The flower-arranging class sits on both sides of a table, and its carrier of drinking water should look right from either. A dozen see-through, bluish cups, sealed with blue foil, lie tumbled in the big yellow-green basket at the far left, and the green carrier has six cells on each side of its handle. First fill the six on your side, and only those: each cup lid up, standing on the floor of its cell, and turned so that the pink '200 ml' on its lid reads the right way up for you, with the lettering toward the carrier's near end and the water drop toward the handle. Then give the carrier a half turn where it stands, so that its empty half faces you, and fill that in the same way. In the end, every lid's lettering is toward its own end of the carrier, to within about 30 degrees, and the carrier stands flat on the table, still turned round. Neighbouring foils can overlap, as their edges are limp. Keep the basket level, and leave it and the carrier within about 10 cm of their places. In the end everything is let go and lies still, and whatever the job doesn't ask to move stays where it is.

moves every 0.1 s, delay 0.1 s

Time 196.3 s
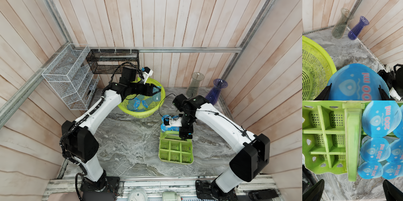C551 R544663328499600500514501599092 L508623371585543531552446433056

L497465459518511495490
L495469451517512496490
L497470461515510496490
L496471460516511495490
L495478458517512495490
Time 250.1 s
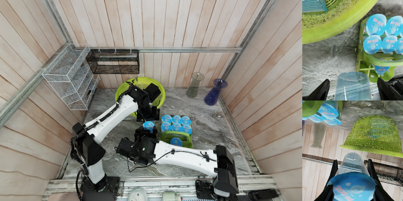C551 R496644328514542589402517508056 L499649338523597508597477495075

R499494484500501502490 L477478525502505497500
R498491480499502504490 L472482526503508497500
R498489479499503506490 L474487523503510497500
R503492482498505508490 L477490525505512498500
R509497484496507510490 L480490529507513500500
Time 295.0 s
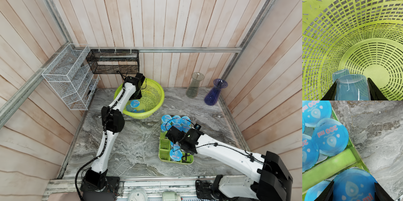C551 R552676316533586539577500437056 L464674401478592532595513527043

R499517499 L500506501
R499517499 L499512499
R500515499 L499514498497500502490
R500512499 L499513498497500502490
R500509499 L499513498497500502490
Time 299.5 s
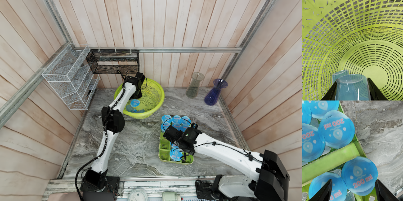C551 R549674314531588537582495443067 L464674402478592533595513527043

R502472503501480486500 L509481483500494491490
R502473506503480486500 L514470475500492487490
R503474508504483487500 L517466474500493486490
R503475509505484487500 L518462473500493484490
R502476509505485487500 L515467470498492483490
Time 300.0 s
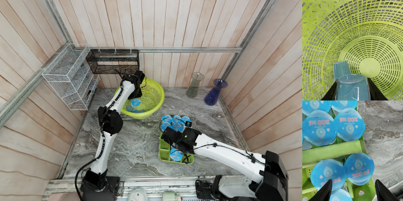C551 R547670313530587539592484465067 L466666396484593533594505533043

R501476509505485487500 L513470466496492483490
R503478509506489489500 L511479473496494486490
R503477510506489489505 L510475475497496485490
R502476510506488489505 L508473475497497485490
R500475510506486488500 L506468472496497483490
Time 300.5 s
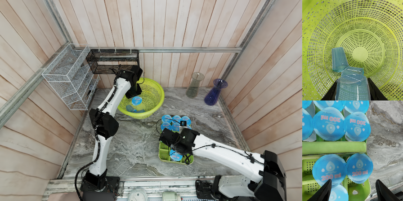C551 R545668313531586541595474482070 L469653388496594533591490540042

R501477510507489490500 L505473478497498486490
R502477510507488489500 L503471480498500486490
R502477510506488489500 L499468482500502485490
R500475510506486488500 L498461481501504484490
R501477510507489490500 L499466484502504487490
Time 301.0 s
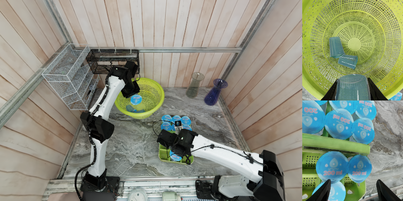C551 R543666313531584545594466498071 L470642381510594533588476540042

R500476510507488489500 L502466483503508488490
R499475510506486488500 L505466483504512489490
R498475510506486488500 L505467484504513489490
R497474510506483487500 L511469479506518492490
R497473510506481485500 L519473473506522494490
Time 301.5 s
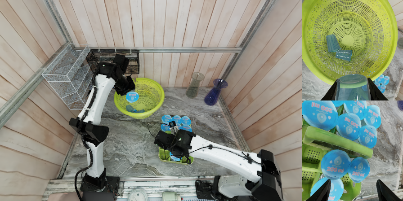C551 R540664313530582548589458515071 L468628375522590538588465531042

R496472510506480484505 L530489468503523498490
R496472510506481485505 L538504468500522502490
R497474510506484486500 L540515472498519503490
R498474510506485487500 L537522477497515504490
R498474510506486487500 L531524479498511505490
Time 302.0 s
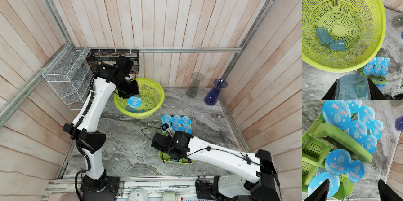C551 R537661313529579553577447537076 L478626363529590532594467509042

R498474510506486487500 L529523478499510506490
R499476509507489490500 L523515485500507504490
R499476509507489490500 L521516485500506504490
R498475509507488489500 L519520483500505506490
R497474509507487488500 L520528477498505508490
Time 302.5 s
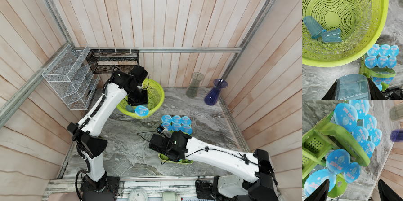C551 R535659314529578556563441550076 L488634355524594525597476498042

R498476509507490490500 L518522480499504506490
R498476509507489490500 L516521480500503505490
R497474509507487488500 L513522479501502506490
R496474509507486489500 L511522479500502507490
R493473509507484486500 L512519481500502506490
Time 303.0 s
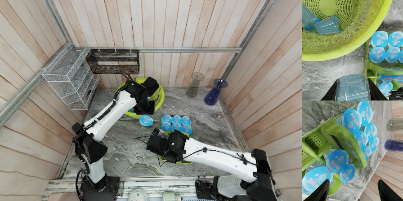C551 R532657314527576559548436560076 L494644345514597520599488491042

R492472510506482484500 L509517486500501504490
R490471510506480483505 L504513492
R490471509506479482505 L501508495
R491472509506478481500 L500503498
R490472509506478480500 L500502499
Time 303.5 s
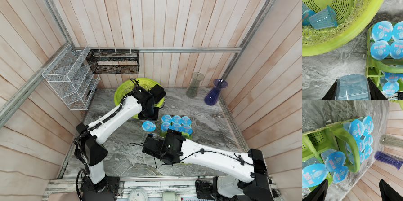C551 R527654314525573564520432570081 L497649341509598520599493488042

R489472509506479480500 L500503498
R488471509506479480500 L500503497
R488472508506479480500 L500503498
R489472508506479480500 L501501498
R489473508507479479505 L502500499
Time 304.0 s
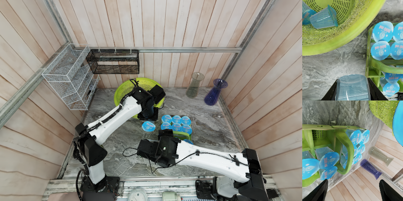C551 R520651315521570569485433573081 L497649341509598520599493489042

R488473508507479479505 L501500499
R487473508507479479500 L501500499
R486473509507480480500
R485473509507480480500
R485473508508480480500
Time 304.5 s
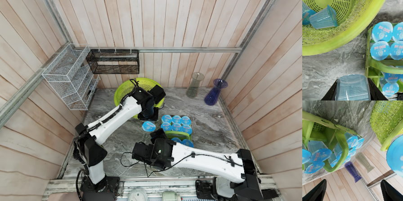C551 R515648315519566573450442565085 L497649341509597520599493489042

R484474508508480480500
R484474508508481480500
R483475508508481480500
R482475508508481480500
R482476508509481480505
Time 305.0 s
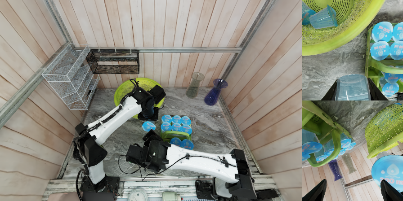C551 R508647315515563577423459549085 L497649341509597520599493489042

R481475508509481480505
R482476508509482480500
R483476507509484482500
R487477507509487485500
R489477506509490487500
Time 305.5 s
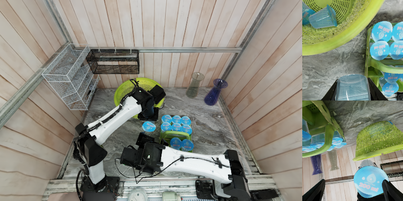C551 R500646315510559580406479527090 L497649340510598520599492489042

R491477506509491489500
R491477506510492490500
R494478506509494492500
R494478506509495493500
R494478506509496494500
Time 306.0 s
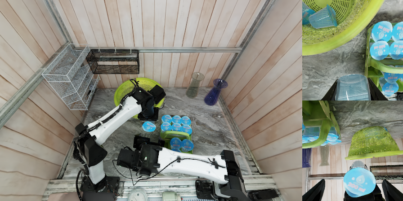C551 R497646315508558581401492515090 L497649340510598520599492489042

R496478505509497497500
R499478505509499499500
R501478505509500500500
R502478505509501500500
R502478505509501500500
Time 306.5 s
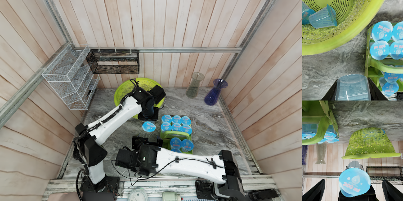C551 R495646315507557582401496511090 L497649340510598520599492489042

R502480505508501501500
R503485504506501501500
R503490503504501500500
R503493501
R502494500
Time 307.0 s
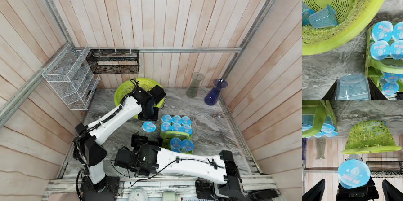C551 R494642317507551586401495511090 L497649340510598520599492489042

R502497499
R501498499
hold
hold
hold
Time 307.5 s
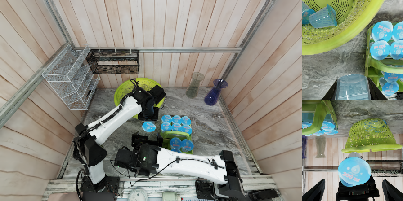C551 R495641317508550586401496511090 L497649340510598520599492489042

hold
R500500501
R500500502
R500502505500500503500
R500504508500500504500
R501506511500500505500
R501510513499500504500
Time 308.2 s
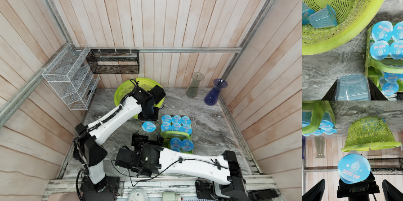C551 R495639317505550587401492511090 L497649340510598520599492489042

R500513516499500503500
R499514517498500503500
R498514516
R498513515
R498512512
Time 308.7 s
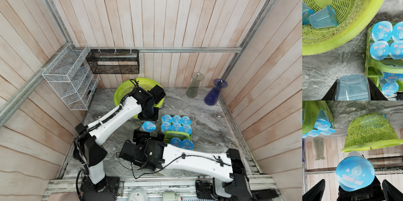C551 R496641322505549587402488512090 L497649340510598520599492489042

R498512511
R499512511
R499512511
R500512510
R499511508
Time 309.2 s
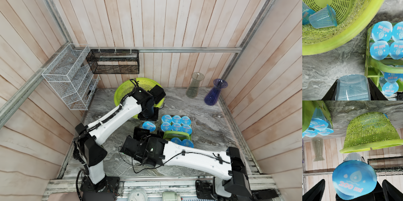C551 R496642326504549587402487512090 L497649340510598520599492489042

R499511506
R499510504
R500510503
R500510503
R500510503
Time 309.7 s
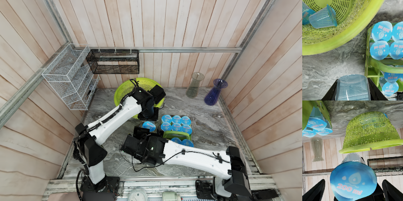C551 R495642326504549587402487512090 L497649340510598520599492489042

R500508503
R499506502
R499503501
hold
hold
